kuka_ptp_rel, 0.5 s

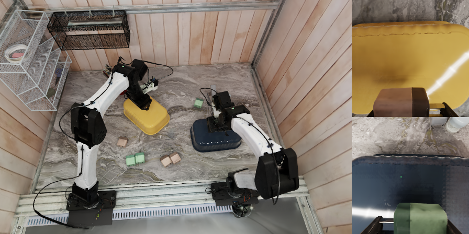R joints 12 71 50 -48 4 7, 265 -257 106, 34 3 -94, 8 -100 0, 62. L joints -27 126 120 -76 5 22, 401 80 121, 8 -14 -99, -76 -65 3, 62. Camera -188 -47 948, 52 -3 -85, -7 -100 -1

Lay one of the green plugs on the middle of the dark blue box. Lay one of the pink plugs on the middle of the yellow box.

R: PTP_REL {A1 -0.22, A2 0.25, A3 -2.09, A4 2.59, A5 -0.20, A6 -0.11}
R: GRIP(21.8)
L: PTP_REL {A1 -0.02, A2 0.06, A3 -3.93, A4 4.29, A5 0.18, A6 -0.65}
L: GRIP(21.7)
